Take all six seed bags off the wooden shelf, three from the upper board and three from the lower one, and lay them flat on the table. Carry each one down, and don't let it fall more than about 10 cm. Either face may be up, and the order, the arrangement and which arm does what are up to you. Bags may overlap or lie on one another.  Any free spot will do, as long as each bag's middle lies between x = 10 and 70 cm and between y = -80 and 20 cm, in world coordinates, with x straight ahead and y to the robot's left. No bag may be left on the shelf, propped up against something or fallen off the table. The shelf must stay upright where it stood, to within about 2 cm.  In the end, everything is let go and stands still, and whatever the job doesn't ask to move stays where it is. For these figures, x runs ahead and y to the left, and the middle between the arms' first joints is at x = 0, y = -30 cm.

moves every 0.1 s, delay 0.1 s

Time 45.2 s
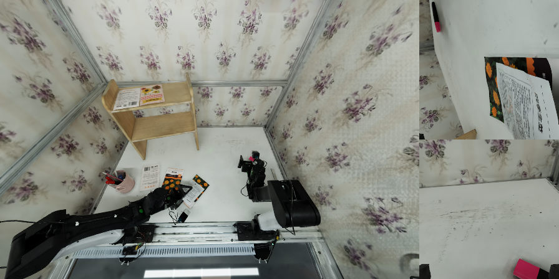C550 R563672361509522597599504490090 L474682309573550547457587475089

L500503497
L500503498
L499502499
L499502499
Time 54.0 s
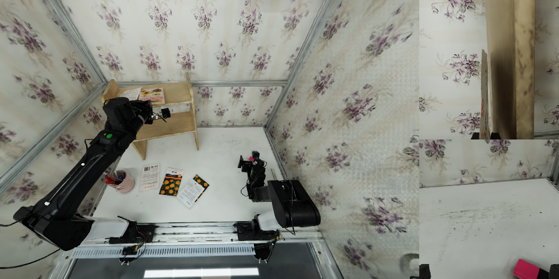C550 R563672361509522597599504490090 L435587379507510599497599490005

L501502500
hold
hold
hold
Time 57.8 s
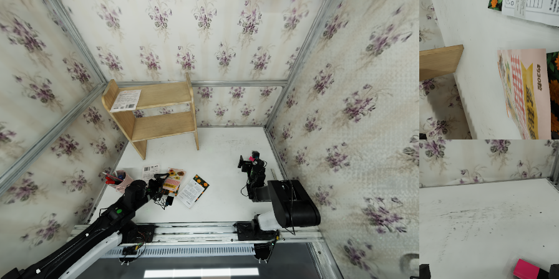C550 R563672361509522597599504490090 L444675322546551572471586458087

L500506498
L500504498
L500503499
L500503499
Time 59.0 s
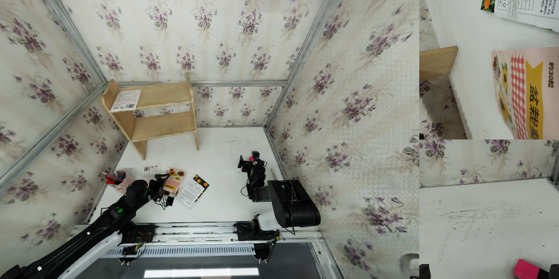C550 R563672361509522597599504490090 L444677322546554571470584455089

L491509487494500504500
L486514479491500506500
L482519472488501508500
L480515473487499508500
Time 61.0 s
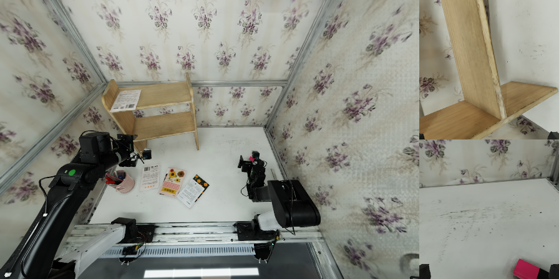C550 R563672361509522597599504490090 L417619344510555583493584446089

L475428535512490500500
L476438530510491500500
L477446526509492501500
L483463517506494501500
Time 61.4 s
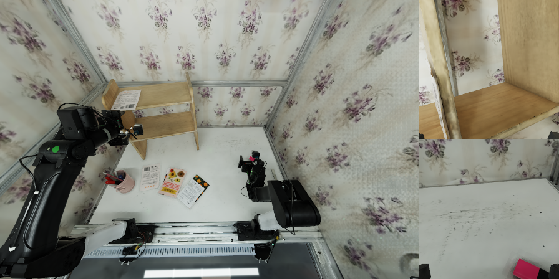C550 R563672361509522597599504490090 L411597357503544590498590456089

L487474511505495501500
L490487504502496500500
L492492502501497500500
L493494501
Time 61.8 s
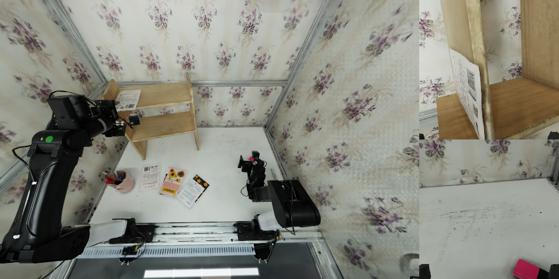C550 R563672361509522597599504490090 L409590361500540592499592460089

L494494500
L494494500
L494493500502498501500
L495494501
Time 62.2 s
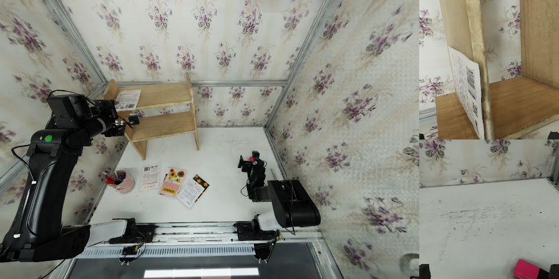C550 R563672361509522597599504490090 L408589360499540591500591460089

L497496501
L499497501
L499498501
hold
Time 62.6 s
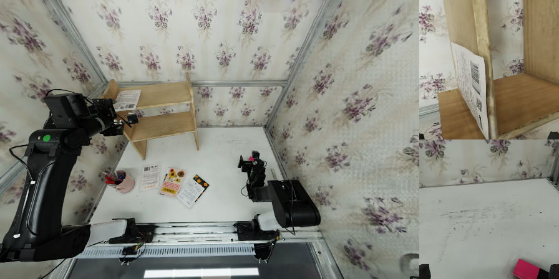C550 R563672361509522597599504490090 L407588361498540592500592460089

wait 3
L499498510
L497497520
L493503535
L491510545
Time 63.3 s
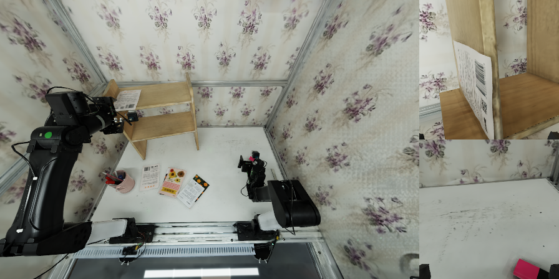C550 R563672361509522597599504490090 L406588364497539592500592461089

L493525541
L496533535
L501543520502503500500
L503548511503503500500
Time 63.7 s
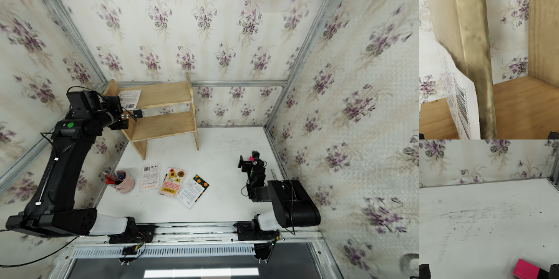C550 R563672361509522597599504490090 L402598377495542591501591458089

L505534500504503500500
L506533493500503500500
L507532487494503499500
L508531482492503499500
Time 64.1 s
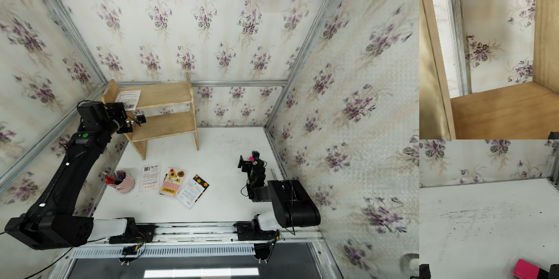C550 R563672361509522597599504490090 L402603378494531595500595469089

L509530478489503499500
L510528477488503499500
L509517482489503499500
L507507487491503499500
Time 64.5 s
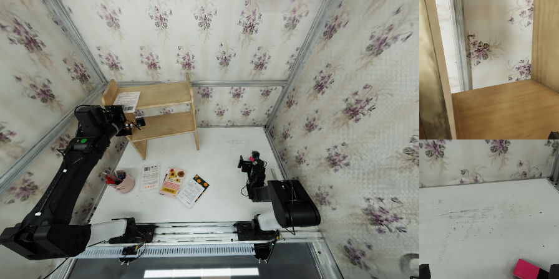C550 R563672361509522597599504490090 L402603374494530595500595470090

L506488492496502499500
L505470496501502500500
L505457502508502500480
L505453506512502500480
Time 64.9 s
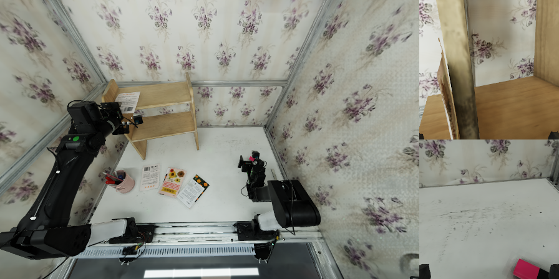C550 R563672361509522597599504490090 L402595372495529595500596471085

L506475501514502500460
L508492497516502501460
L508501495512502500460
L508494495509502500464
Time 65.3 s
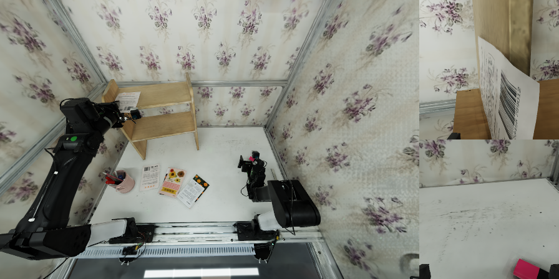C550 R563672361509522597599504490090 L403590373495519598499598481031

L506482497509502500476
L506486496507502500495
L506493495503502500500
L506496495502502500500
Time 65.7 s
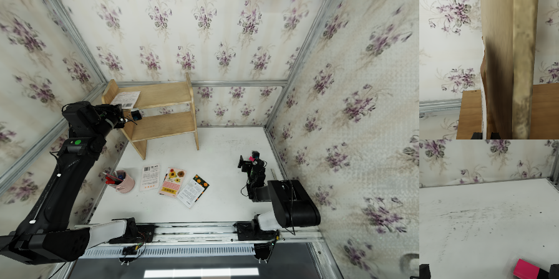C550 R563672361509522597599504490090 L403588373495512599499599488005

L505497496
L504499497
L502501500
L502503501
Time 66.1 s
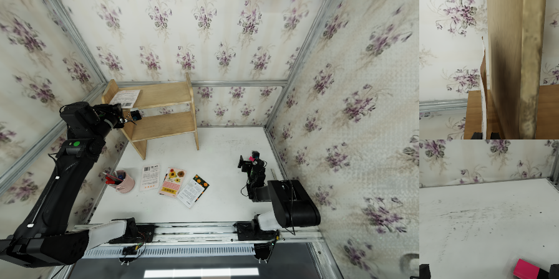C550 R563672361509522597599504490090 L404587372496510599498599490005

L501502501
L501502501
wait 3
L502499494
L504497487499501500496
L509491467499503500496
L513485448499504500496
L517483430499505500496
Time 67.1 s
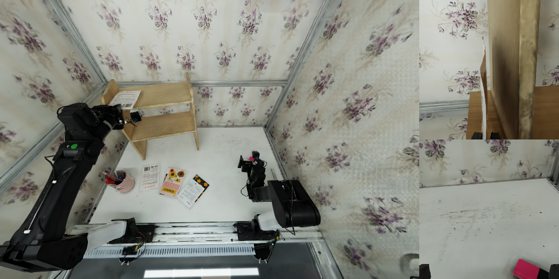C550 R563672361509522597599504490090 L406585367498510599498600490005

L518485421498505500496
L514500425494504500496
L510515434490503500496
L505536453484502500496
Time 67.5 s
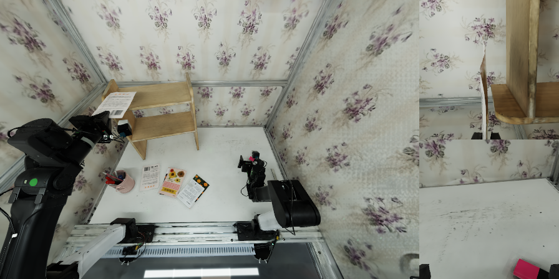C550 R563672361509522597599504490090 L412575341505504600497600496005

L503550466479501500496
L501574482474500501496
L501591492470501501496
L499600498471500501496
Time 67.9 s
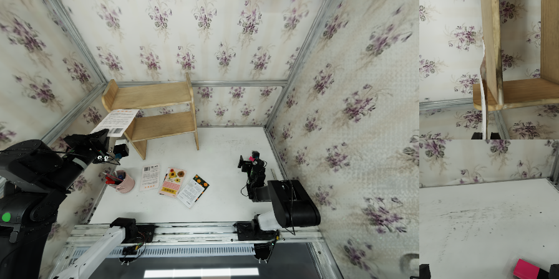C550 R563672361509522597599504490090 L414583329508514599497599487005

L499596500475500501496
L500591501481500501496
L500586503486501501496
L500580505491501500496
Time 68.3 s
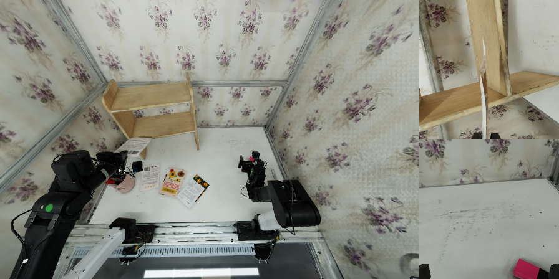C550 R563672361509522597599504490090 L414620329508544589494590456004

L501575508495501500496
L501571510499501500496
L501569511501500501496
L501563511503500501496
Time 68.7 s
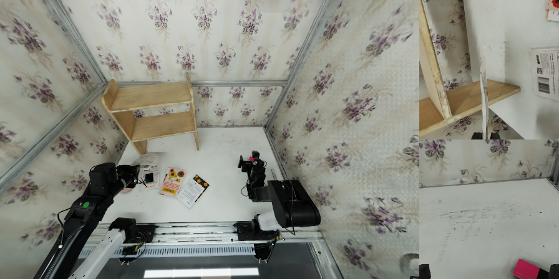C550 R563672361509522597599504490090 L415651329509556583494583445004

L500557511505500500496
L499543510506499500496
L499533510507499500496
L499517510507499500496
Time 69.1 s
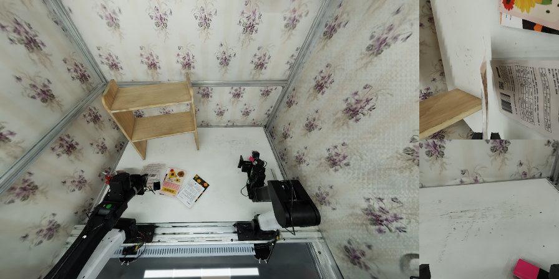C550 R563672361509522597599504490090 L415674330509558581493581442004

L499509509507499500496
L499500508506499501540
L498498506505499501540
L498498504502499501540
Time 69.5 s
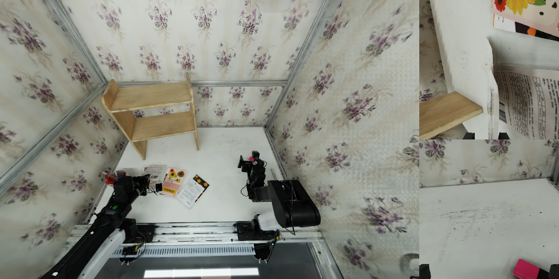C550 R563672361509522597599504490090 L416679331510554583493584446029

L497501502501499501540
L496502501500498501540
L496502501499498501521
L496503500499499501505
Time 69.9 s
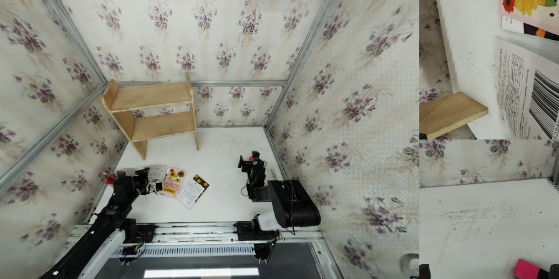C550 R563672361509522597599504490090 L416678332510552585493585448087

L496503500
L497502500
L498501500
L498501500
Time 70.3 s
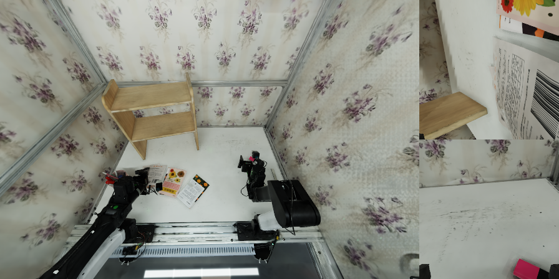C550 R563672361509522597599504490090 L416678332510553584493585448089

hold
hold
hold
hold
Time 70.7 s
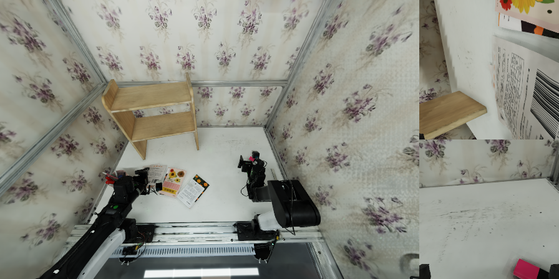C550 R563672361509522597599504490090 L415678332510553584493585448089

hold
L500502498498499500500
L500503496497499500500
L499506490494500500500
L499508485490500501500
L499510477487500501500
L498509473485500501500
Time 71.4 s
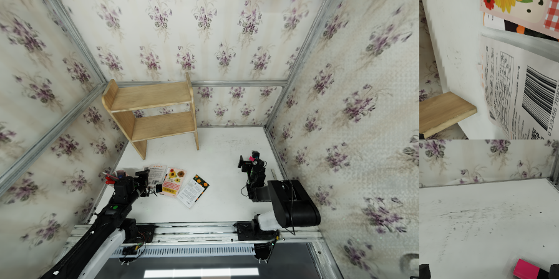C550 R563672361509522597599504490090 L415682329509559581492581442089

L499499477486500501500
L499491481488500501500
L500474490491500501500
L500461496495500501500
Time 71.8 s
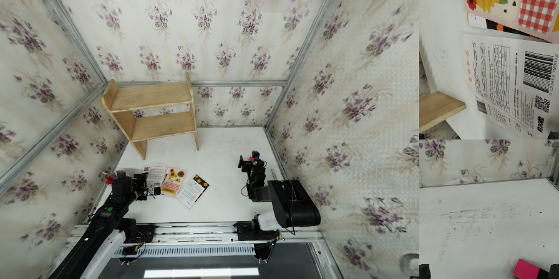C550 R563672361509522597599504490090 L415679324509566575492575435089

L500451501
L501448502498500500500
L500462500497500500500
L500474497497500500500
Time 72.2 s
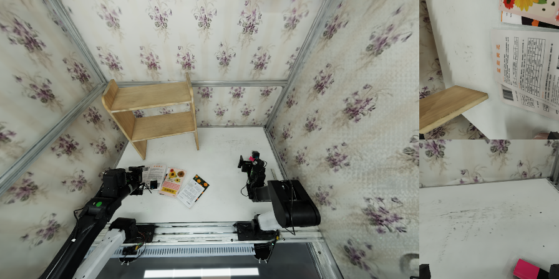C550 R563672361509522597599504490090 L415663327509564576492576436089

L500491494495500500500
L500498494496500500500
L500499495497500500500
L501497496
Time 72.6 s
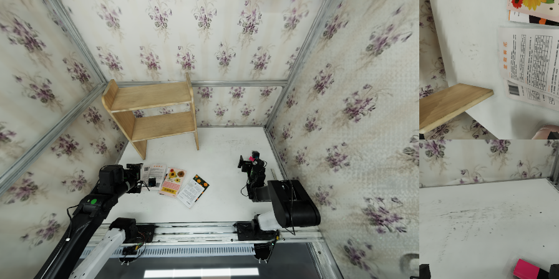C550 R563672361509522597599504490090 L415659326508566575492575434089

L501496497
L501496498
L500496498
L500497499
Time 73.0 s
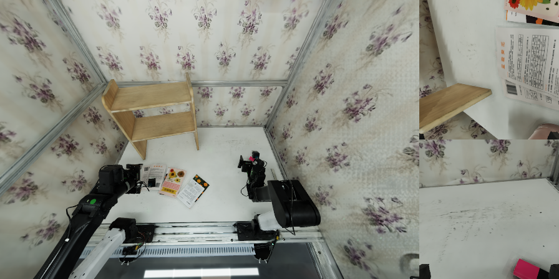C550 R563672361509522597599504490090 L415659326508567574492574434089

hold
hold
hold
hold
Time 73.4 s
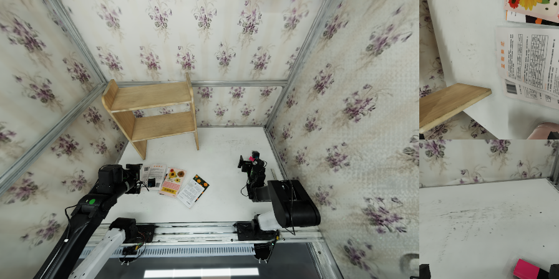C550 R563672361509522597599504490090 L415658325508567573492574433089

hold
hold
hold
hold
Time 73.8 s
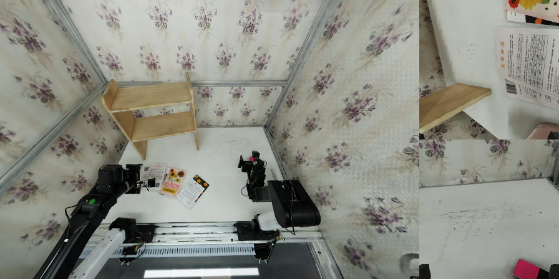C550 R563672361509522597599504490090 L415658325508567573492574433089

hold
hold
hold
hold
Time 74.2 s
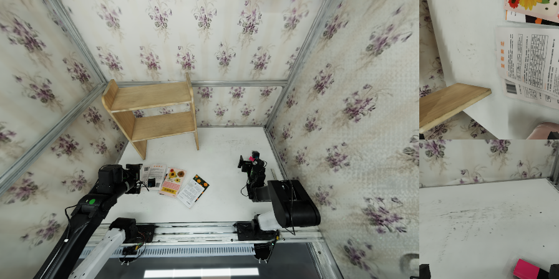C550 R563672361509522597599504490090 L415658325508567573492574433089

hold
hold
hold
hold
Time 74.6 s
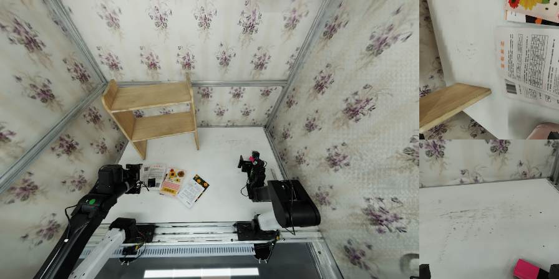C550 R563672361509522597599504490090 L415658325508567573492574433089

done
